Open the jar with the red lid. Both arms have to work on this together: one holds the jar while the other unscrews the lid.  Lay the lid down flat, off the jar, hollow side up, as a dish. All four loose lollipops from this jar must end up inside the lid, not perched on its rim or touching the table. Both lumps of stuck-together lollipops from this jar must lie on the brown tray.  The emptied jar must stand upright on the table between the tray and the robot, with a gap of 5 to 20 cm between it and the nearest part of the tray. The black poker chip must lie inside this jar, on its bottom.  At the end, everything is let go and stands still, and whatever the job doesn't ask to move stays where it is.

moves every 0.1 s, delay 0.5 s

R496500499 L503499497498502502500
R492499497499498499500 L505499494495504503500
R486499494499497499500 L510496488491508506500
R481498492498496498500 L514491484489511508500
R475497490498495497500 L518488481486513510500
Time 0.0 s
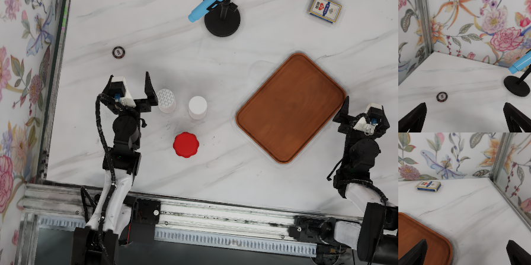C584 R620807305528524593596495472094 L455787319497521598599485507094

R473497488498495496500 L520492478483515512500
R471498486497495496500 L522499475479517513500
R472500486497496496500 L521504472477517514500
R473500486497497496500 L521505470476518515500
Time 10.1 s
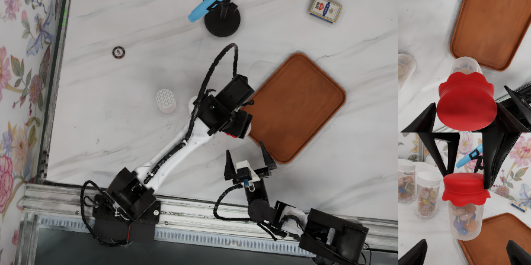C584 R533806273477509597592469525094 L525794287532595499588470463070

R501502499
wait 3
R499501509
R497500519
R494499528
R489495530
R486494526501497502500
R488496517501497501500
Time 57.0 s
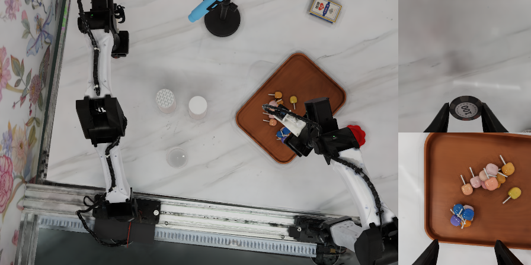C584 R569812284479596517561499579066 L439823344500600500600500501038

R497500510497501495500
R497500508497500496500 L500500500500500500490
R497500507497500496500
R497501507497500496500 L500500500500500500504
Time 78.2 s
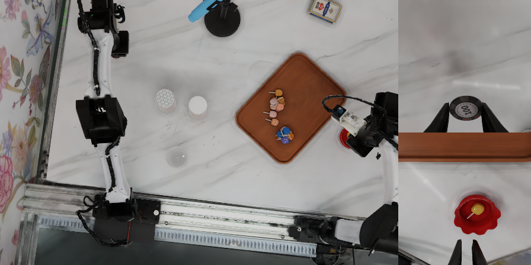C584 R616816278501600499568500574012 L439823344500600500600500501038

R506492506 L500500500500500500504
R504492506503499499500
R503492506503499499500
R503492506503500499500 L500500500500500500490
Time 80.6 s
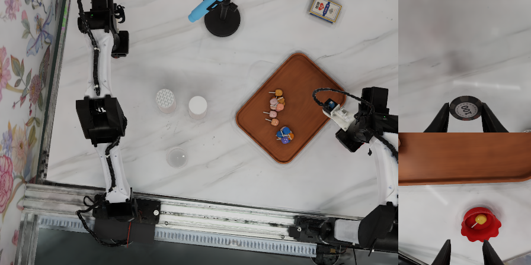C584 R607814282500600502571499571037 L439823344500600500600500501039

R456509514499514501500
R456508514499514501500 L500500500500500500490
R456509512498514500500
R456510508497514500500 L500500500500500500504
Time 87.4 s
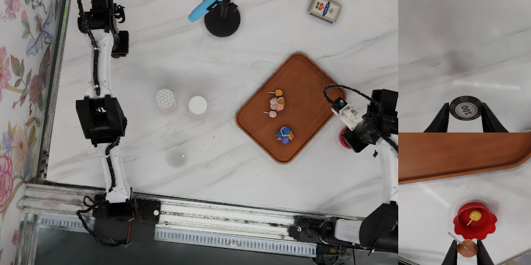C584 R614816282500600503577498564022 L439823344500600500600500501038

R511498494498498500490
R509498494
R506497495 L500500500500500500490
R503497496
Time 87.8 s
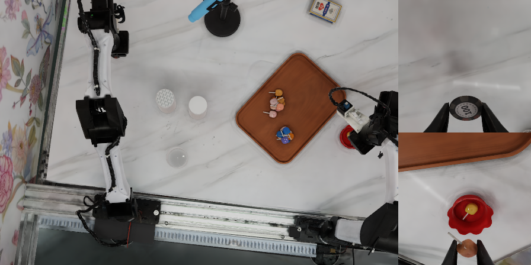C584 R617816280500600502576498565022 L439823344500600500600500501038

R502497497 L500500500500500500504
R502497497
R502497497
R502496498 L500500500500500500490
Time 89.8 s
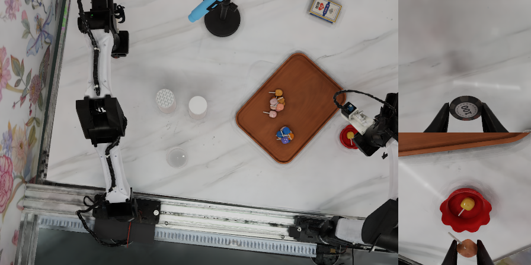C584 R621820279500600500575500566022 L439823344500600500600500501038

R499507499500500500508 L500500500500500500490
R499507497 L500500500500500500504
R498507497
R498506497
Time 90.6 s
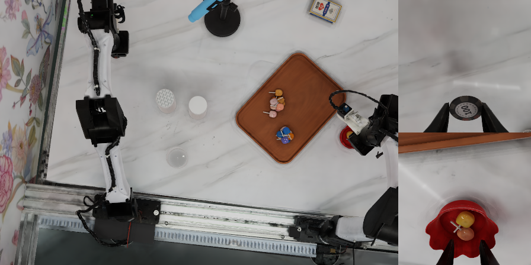C584 R621828280501600501575499566030 L439823344500600500600500501038

R497468500500501500500
R496456503501502500500 L500500500500500500490
R488459509502506499500
R480467510501509500500 L500500500500500500504
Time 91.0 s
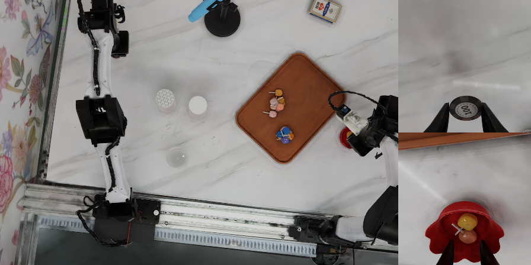C584 R621829279501600500575499566030 L439823344500600500600500501038

R468481513500513501500
R463488516499517501500
R465492518500519501500 L500500500500500500490
R465495521500521501500 L500500500500500500504
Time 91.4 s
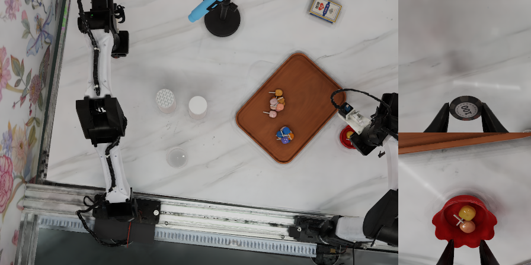C584 R621823280501600500576500565030 L439823344500600500600500501038

R465495522500523501500
R463494525500523501500
R462494526500524501500 L500500500500500500490
R462495525500524501500
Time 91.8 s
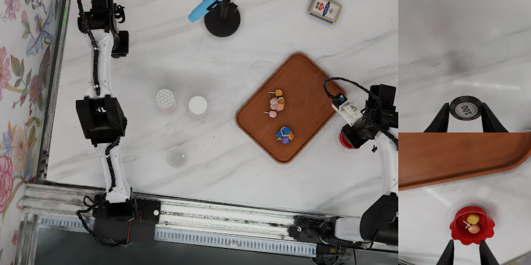C584 R612818285501600501581499559030 L439823344500600500600500501038

R462495524500524501500 L500500500500500500504
R461495523500524501508
R461494524500524501508
R461494523500523501505 L500500500500500500490
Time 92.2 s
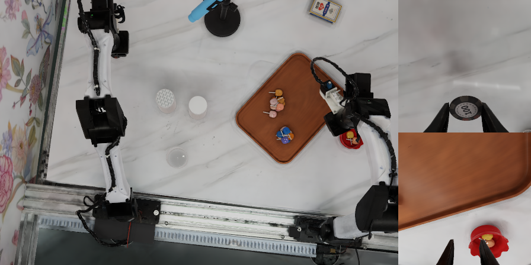C584 R600818292500600500590500544030 L439823344500600500600500501038

R461495523500523501500
R461495522500523501500 L500500500500500500504
R463495520499522501500
R464498519499522501500
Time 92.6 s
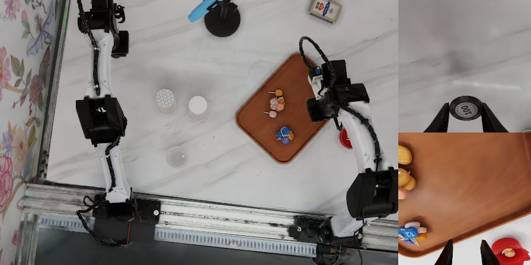C584 R588819300500600500597500525035 L439823344500600500600500501039

R464500519499522500500
R471509514499518500500
R477516509499515500500 L500500500500500500490
R488512502498510500500 L500500500500500500504
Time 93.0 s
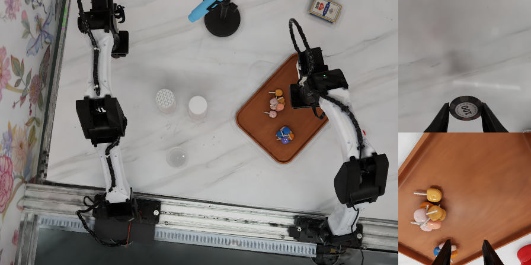C584 R575819308500600501600500506037 L439823344500600500600500501038

R493513504500507501500
R495512506502504501500
R495513506503502501500 L500500500500500500490
R496515503
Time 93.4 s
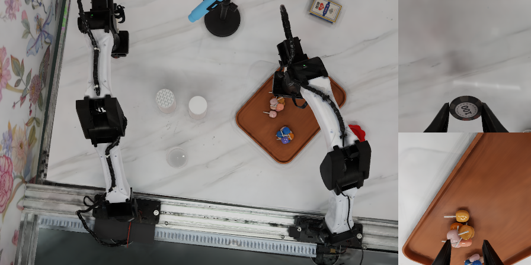C584 R565822315500600500599500489037 L439823344500600500600500501038

R496514503 L500500500500500500504
R496512503
R496511503
R496511502 L500500500500500500490
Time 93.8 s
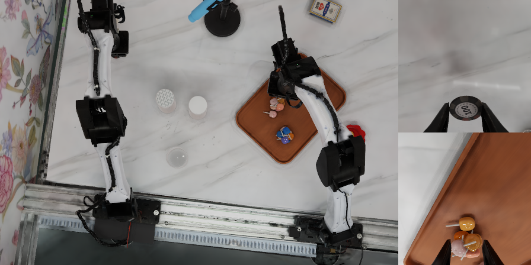C584 R563826315500600499598500483037 L439823344500600500600500501038

R496511502 L500500500500500500504
R496510501
R496507501
R496504501 L500500500500500500490
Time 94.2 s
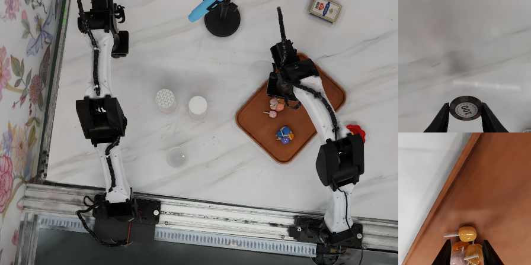C584 R563830315500600499598500482037 L439823344500600500600500501039

R496503501
R496503501 L500500500500500500504
R497503500
R497503500
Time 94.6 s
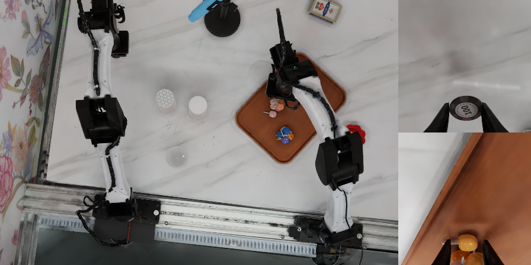C584 R563833315500600500598500482037 L439823344500600500600500501039

R497502500 L500500500500500500490
R497502500
R498502500 L500500500500500500504
R498502500
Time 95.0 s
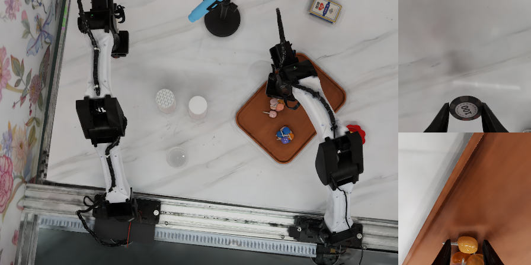C584 R563833315500600500598500482037 L439823344500600500600500501038

R499502500
hold
hold
R499502500499500500475 L500500500500500500490
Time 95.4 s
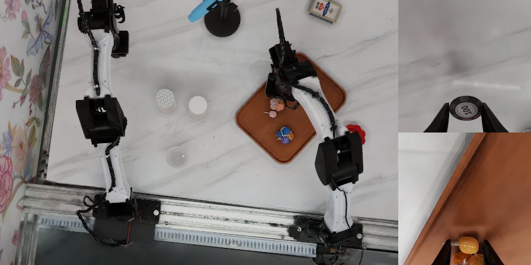C584 R563833315500600500598500481037 L439823344500600500600500501038

R499502500499500500474
R502502499499500500484 L500500500500500500504
R501505497499500500492
R501506497499500500492
R501506497499500500492 L500500500500500500490
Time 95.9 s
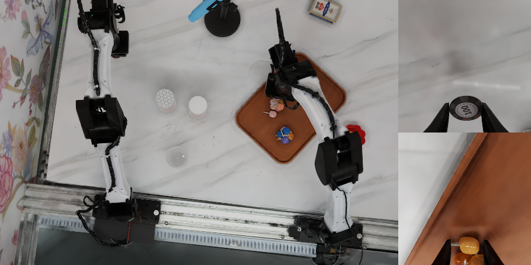C584 R562833316499600501598501482033 L439823344500600500600500501038

R501496497
R501487497 L500500500500500500504
R501469497
R501452498
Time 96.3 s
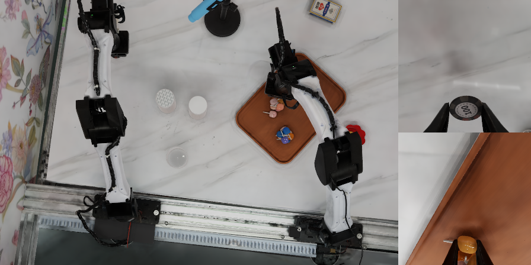C584 R563832316500600501598500482021 L439823344500600500600500501039

R504442497
R508440493 L500500500500500500490
R517452484499499500490
R525458480499498500490 L500500500500500500504
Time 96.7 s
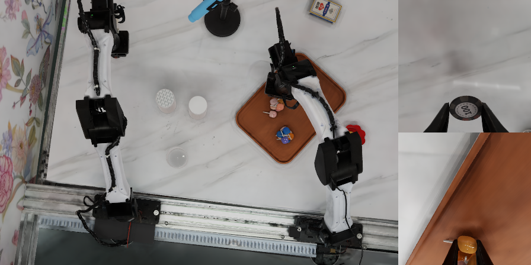C584 R562832316500600500598500482021 L439823344500600500600500501038

R535464476501497500490
R543467474502496500490
R541471478504496501490 L500500500500500500490
R540474483506495501490
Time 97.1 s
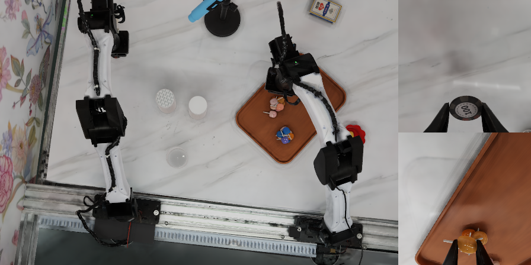C584 R561822317499600500598501482021 L439823344500600500600500501038

R539477483507493501490 L500500500500500500504
R541478481506493501490
R531478489507494501490
R531478489507494501490
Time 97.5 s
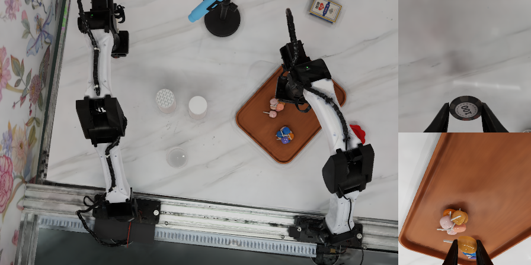C584 R569818308501600494599498485021 L439823344500600500600500501038

R533480486507493501490
R540481478506493500490
R532479485506495500490
R532479486507495500490 L500500500500500500490
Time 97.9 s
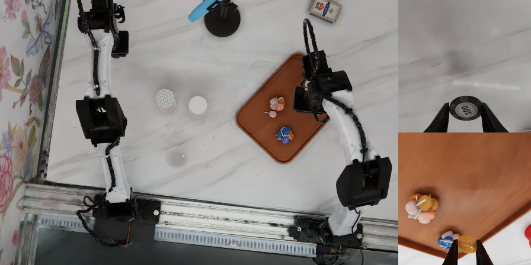C584 R581817301500600494599499489021 L439823344500600500600500501038

R533481485507493500490 L500500500500500500504
R539484477505493500490
R532482484505495500490
R532482484506494499490 L500500500500500500490
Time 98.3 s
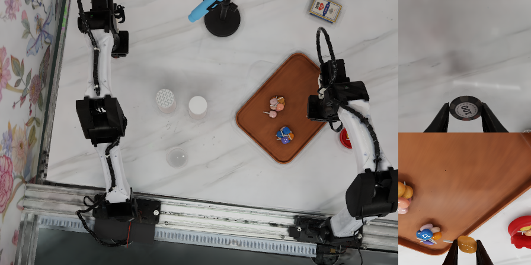C584 R590816295500600494600500493021 L439823344500600500600500501039

R530483483506493499490
R532485479505493499490 L500500500500500500504
R527484485505495499490
R522484488505495499490
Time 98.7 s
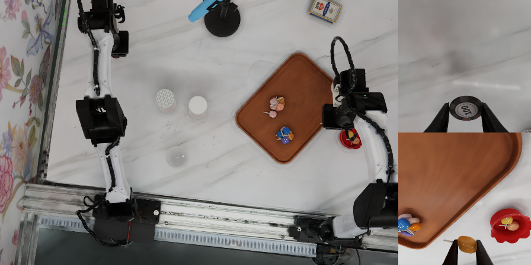C584 R600815290499600495600501497021 L439823344500600500600500501039

R519485488504494499490
R518486487504495499490 L500500500500500500490
R518485488504496498490 L500500500500500500504
R515485489504497498490
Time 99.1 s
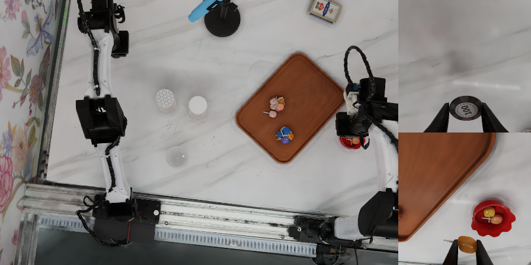C584 R608815285499600496600501500021 L439823344500600500600500501038

R513485491504497498490
R513486490504498499490 L500500500500500500490
R513486490504498498490
R513486490504498498490 L500500500500500500504
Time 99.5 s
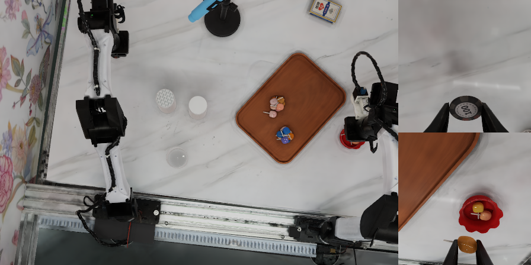C584 R613815282499600496600502504021 L439823344500600500600500501038

R510486492504499498490
R508486494504499498490
R506486494504500498490 L500500500500500500490
R506486495504500498490
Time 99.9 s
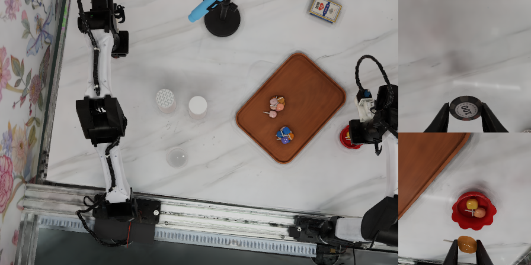C584 R616814281499600496600502507021 L439823344500600500600500501038

R506486495504500498490 L500500500500500500504
R506486495504500498490
R505488495504500499490
R502493496 L500500500500500500490
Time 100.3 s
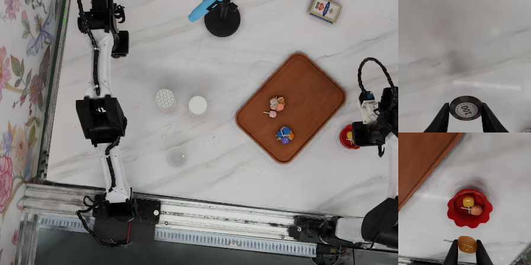C584 R618814280498600496600502508021 L439823344500600500600500501038

R500499497
R499501498 L500500500500500500504
R499502498
R499502499
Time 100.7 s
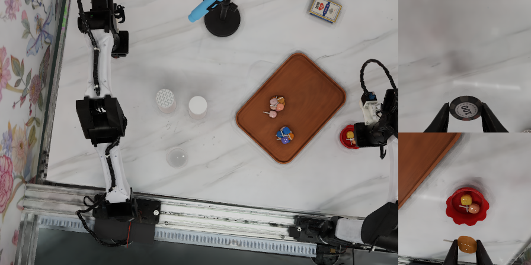C584 R619812280500600500600501508021 L439823344500600500600500501038

L500500500500500500490
hold
L500500500500500500504
R500509500
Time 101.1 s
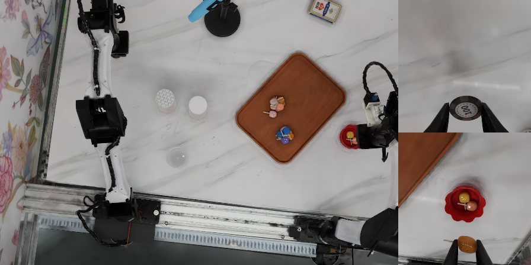C584 R619810279500600501600500508021 L439823344500600500600500501038

R500517500
R500528501
R501534504 L500500500500500500490
R503535507
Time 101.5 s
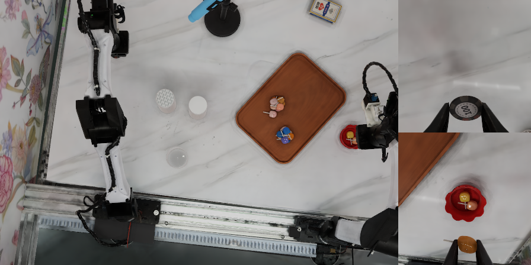C584 R619810279500600501600500508021 L439823344500600500600500501038

R503533510503500498490 L500500500500500500504
R504526513504500498490
R504521513505501498490
R503512512505501498490 L500500500500500500490
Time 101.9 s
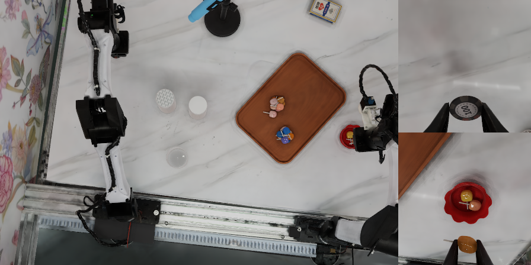C584 R619816276499600498600501508021 L439823344500600500600500501038

R502510509504500499490
R502510509504500499514 L500500500500500500504
R502510509503500499508
R502509508503501499500
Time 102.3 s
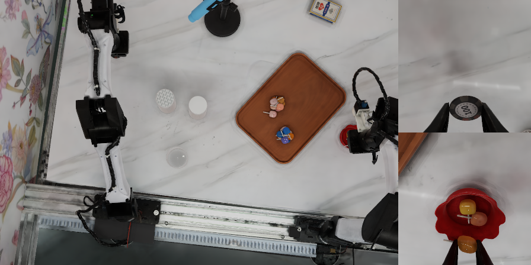C584 R619826276499600496600501508021 L439823344500600500600500501038

R502504507
R501501505 L500500500500500500490
R500500503 L500500500500500500504
hold
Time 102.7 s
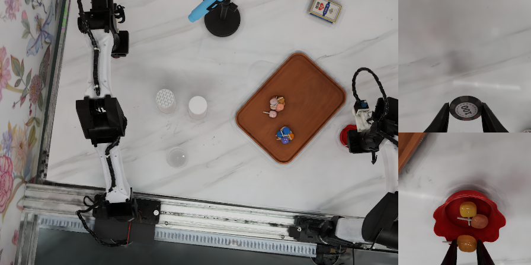C584 R619827276500600497600501508027 L439823344500600500600500501038

R499491499
R499481499 L500500500500500500490
R498469499
R496458502 L500500500500500500504
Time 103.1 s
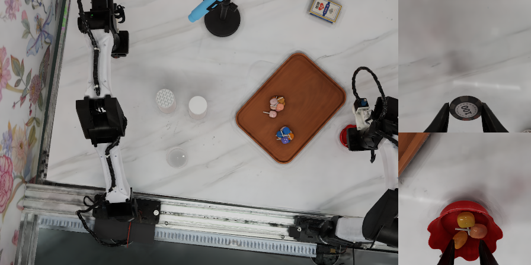C584 R620828278501600500600499508028 L439823344500600500600500501038

R489460504502502500500
R481467503502503500500
R468480504501504500500
R461487507502506500500 L500500500500500500490
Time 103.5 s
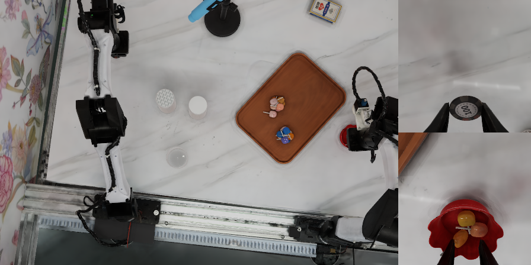C584 R620828278500600499600500508028 L439823344500600500600500501038

R466489509503507500500 L500500500500500500504
R466490512504509500500
R465490514505510500500
R461490518506510500500 L500500500500500500490
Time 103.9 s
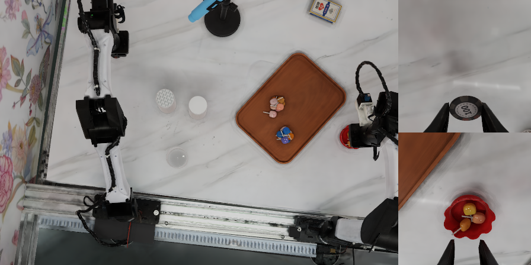C584 R616819280500600501600500506028 L439823344500600500600500501038

R459492520507510500509
R459494521506512500509 L500500500500500500504
R460496521505512500506
R459495522506512499500
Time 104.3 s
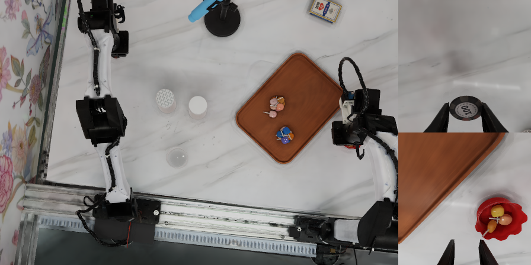C584 R604819281500600500600500503028 L439823344500600500600500501039

R460494522506512499500
R460494522506512499500
R460495522506512499500
R460495521506512499500 L500501500500500500490
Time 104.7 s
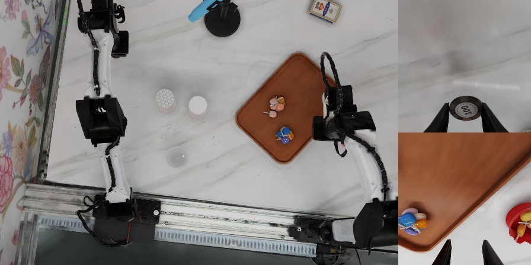C584 R590818285500600504600501496037 L439823344500600500600500501038

R464495519506511499500 L500500500500500500504
R466498519506510499500
R467501519506510499500
R475510517505508499500 L500500500500500500490
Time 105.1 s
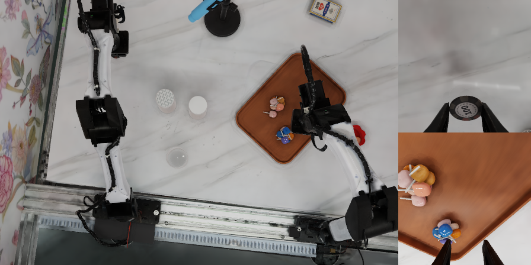C584 R576819290500600506599500489037 L439823344500600500600500501039

R482516515504507499500
R492511511504505499500 L500500500500500500504
R497511511504503499500
R498510509504501499500
